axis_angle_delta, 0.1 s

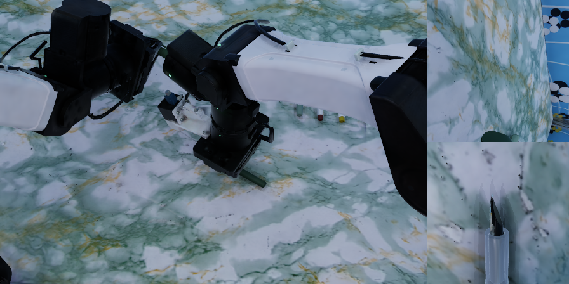R 253 16 13, 1 0 -100, 89 -46 1, 10. L 397 150 92, 78 -38 -50, 43 -27 86, 16. Camera -109 9 707, 49 5 -87, 10 -100 0

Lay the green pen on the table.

right position: 0.1 -0.1 1.5; rotation: 0.11 0.69 -0.72 0.5; gripper: 0.0
left position: 0.0 0.0 0.0; rotation: -0.75 0.44 0.50 0.1; gripper: 0.0
